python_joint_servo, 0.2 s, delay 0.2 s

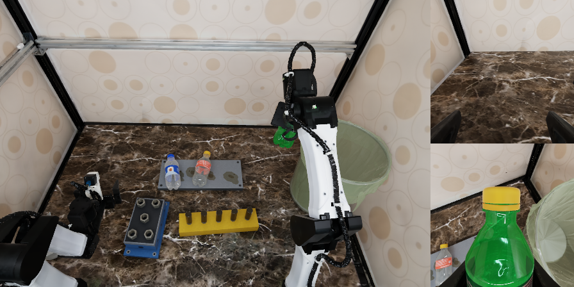R joints 7 110 140 -80 18 23, 446 -303 359, 64 -22 -73, -37 -93 -5, 58. L joints -1 93 12 69 -9 3, 365 324 100, 97 13 -20, 12 -99 -7, 95. Camera -99 -63 881, 65 -2 -76, 1 -100 3
right.servo_j([0.121, 1.913, 2.446, -1.401, 0.308, 0.410])
right.gripper.move(0.058)
left.servo_j([-0.009, 1.615, 0.204, 1.205, -0.155, 0.047])
left.gripper.move(0.095)

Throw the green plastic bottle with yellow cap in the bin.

right.servo_j([-0.031, 1.833, 2.352, -1.332, 0.239, 0.266])
right.gripper.move(0.056)
